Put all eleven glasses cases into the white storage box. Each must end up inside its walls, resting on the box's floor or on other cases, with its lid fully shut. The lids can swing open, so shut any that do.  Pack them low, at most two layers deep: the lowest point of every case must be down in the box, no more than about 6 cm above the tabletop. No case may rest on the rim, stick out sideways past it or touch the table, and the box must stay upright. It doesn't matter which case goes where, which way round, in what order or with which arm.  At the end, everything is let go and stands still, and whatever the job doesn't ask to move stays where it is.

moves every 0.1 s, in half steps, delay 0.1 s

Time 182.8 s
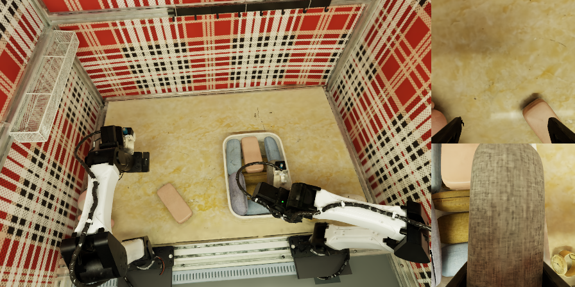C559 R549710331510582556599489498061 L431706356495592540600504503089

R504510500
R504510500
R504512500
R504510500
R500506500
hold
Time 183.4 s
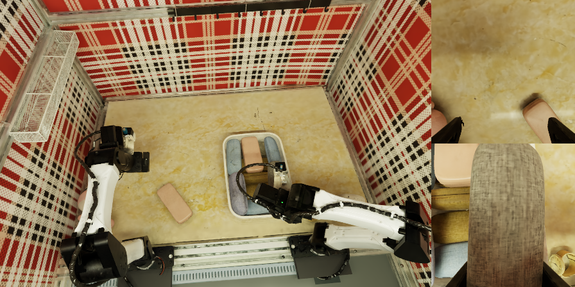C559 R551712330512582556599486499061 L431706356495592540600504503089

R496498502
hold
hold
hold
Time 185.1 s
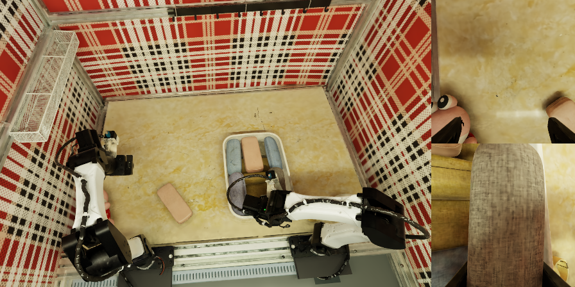C559 R554726331532575557592460501061 L416708354494592539600505505089

R508502498500504498507 L500494508
R508502496 L500496506
R508502496
R508502496
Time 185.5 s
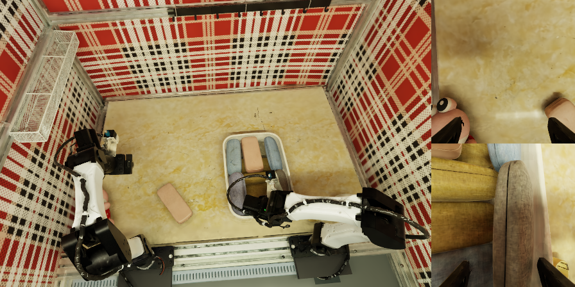C559 R554726331532575558592460500069 L416707354495592540600503504089

R508502496
R498474496
R488448495
R474424496498498500500
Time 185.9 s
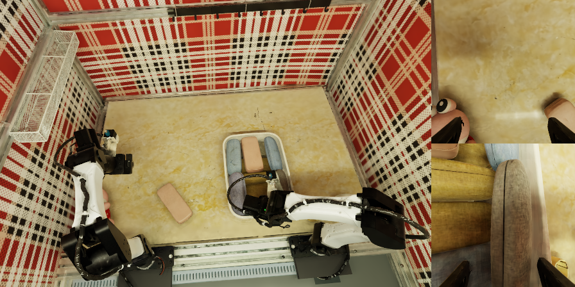C559 R554725331533575558592460499069 L416707355496591540600503504089

R464414496
R458426492494492500500
R451438489492490500500
R439460486490486499504
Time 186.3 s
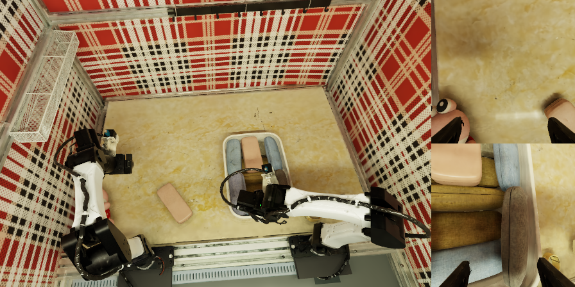C559 R547713331529575559593464501069 L416707355496591540600503504089

R429474486488484501500
R421488485486482503505
R415494485486480505500
R409498485486480505500
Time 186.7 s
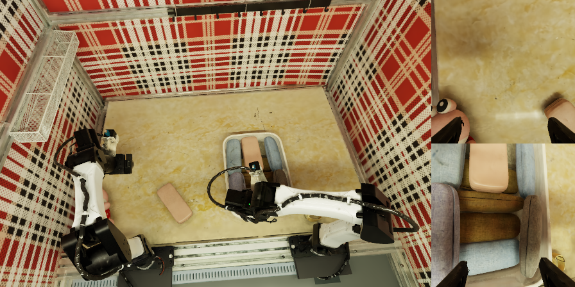C559 R536708331524577559593465507074 L416707355496591540600503504089

R401500484485478509500
R397502486487478511505
R395502486487478513505
R393502488485476511505
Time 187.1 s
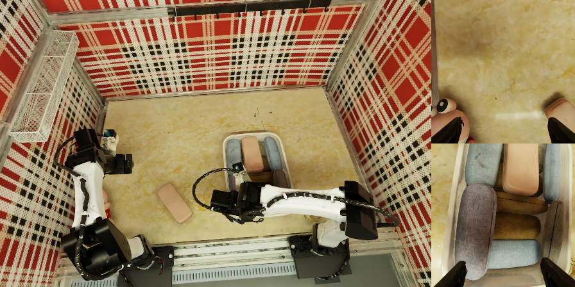C559 R523708329517580558593468517077 L416707355496591540600503504089

R391500488485476511500
R391500486485476513500
R391502484485476513500
R391502484485474511506
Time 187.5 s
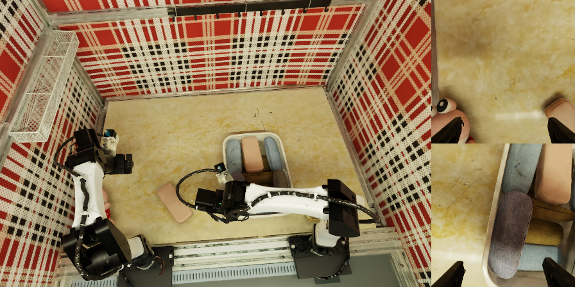C559 R509708329509583556592473526081 L416707355496591540600503504089

R391502486485474511506
R391502484483474511505
R391502484483474511500
R391504482483474511500
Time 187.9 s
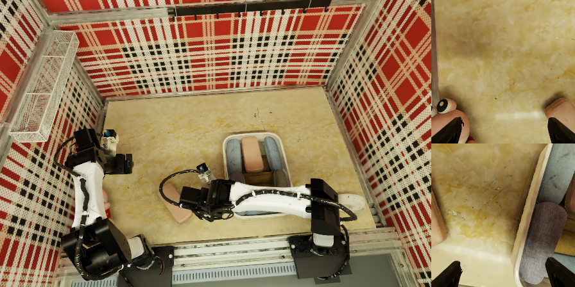C559 R494708328500586552590478536087 L416707355496591540600503504089

R393508480483472509500
R395514480484472507500
R397520480484472507500
R401530478484474507505
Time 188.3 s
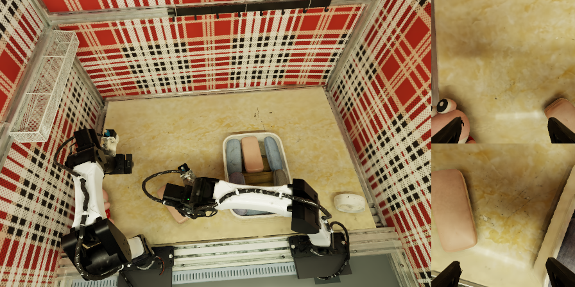C559 R479709327492588547587483546087 L416707355496591540600503504089

R405538476484474507505
R431530480486478505500
R437530480488480505500
R439528482490482505500
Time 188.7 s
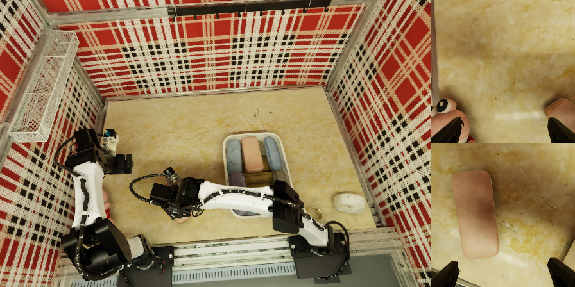C559 R469715326488590542583486553092 L416707355496591540600503504089

R435528484490482507500
R449526485490484507500
R461528488492486506500
R462524492494490508500
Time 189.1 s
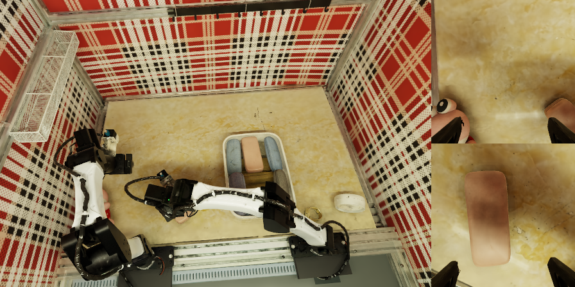C559 R464718326486591538581488558092 L416707355496591540600503504089

R462526494494490508500
R464528496494492508500
R466524496494492508500
R466522498494492508500
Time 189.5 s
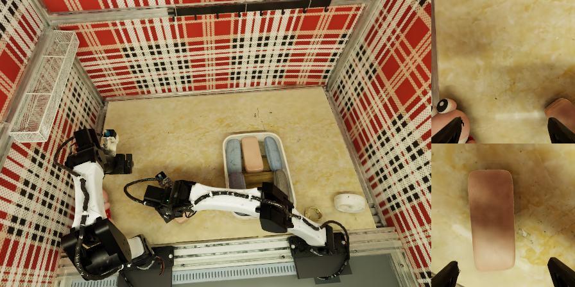C559 R462721325485592538580489559092 L416707355496591540600503504089

R468524498494492506500
R468526496494492506500
R470518496496492506500
R472508498496494508500
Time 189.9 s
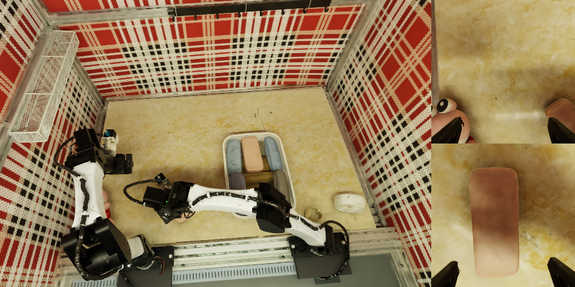C559 R461724325486592537579488560092 L416707355495591540600503504089

R472504498495494510500
R474502498495494510500
R474504496496494508500
R478504497496494508500
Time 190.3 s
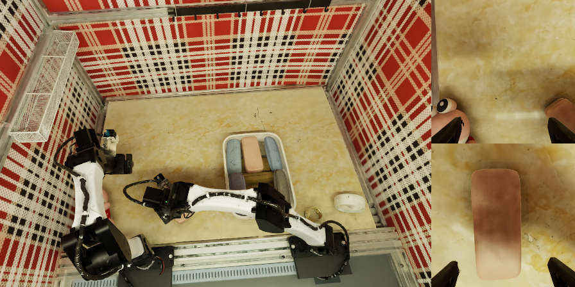C559 R460725325485592537579489560092 L416707355495591540600503504089

R482504497496496506500
R486504499498496504500
R492504502
R496502502
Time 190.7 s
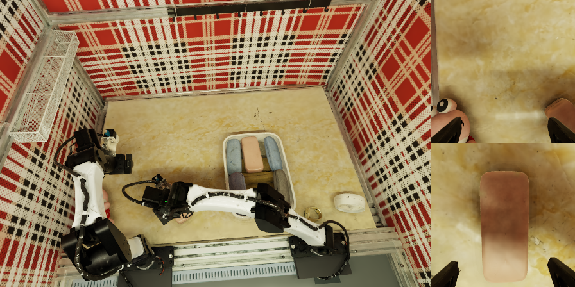C559 R458725325482592535578492562092 L416707355495591540600503504089

hold
R500496502
R500496500
hold
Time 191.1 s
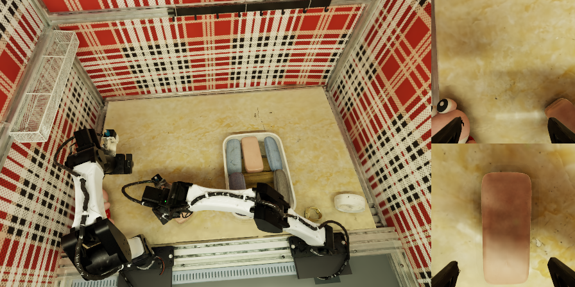C559 R457725325481592534578493563092 L416707355495591540600503504089

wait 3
R493512516500502500500
R484526531500504500500
R480544537
R484558535
R491564520
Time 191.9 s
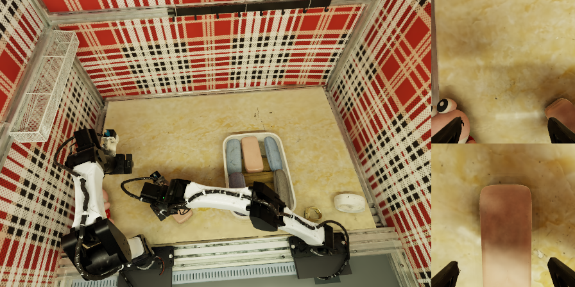C559 R455729329481592535579493561092 L416707355495591540600503504089

R492562508498500500500
R494554498
R504556492
R506544492498500498490
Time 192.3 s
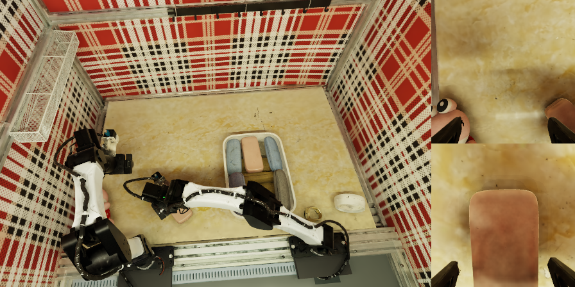C559 R454736331481592535579493560092 L416707355495591540600503504089

R504528492498500498490
R498512494500500502494
R500510494
R504512494
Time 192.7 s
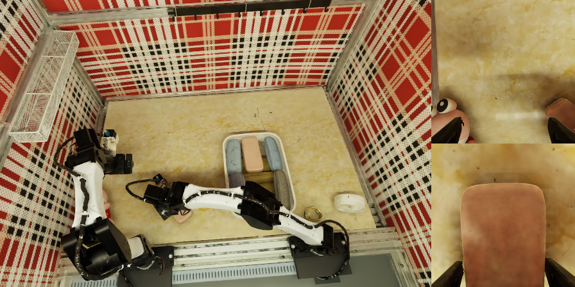C559 R454740331481592535579493560082 L416707355495591540600503504089

R506512494
R506508494498500498490
R502500496500500500490
R500498498500500500495
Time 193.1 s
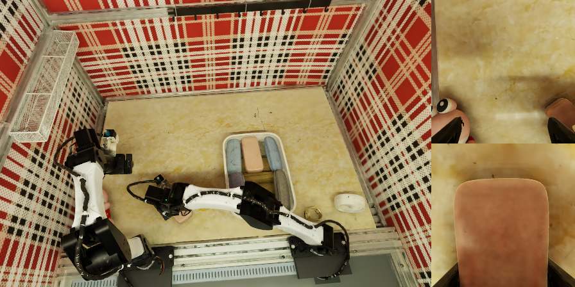C559 R455741331482592535579492560076 L416707355495591540600503504089

hold
R500496500
R500496498
R500494500500500500460
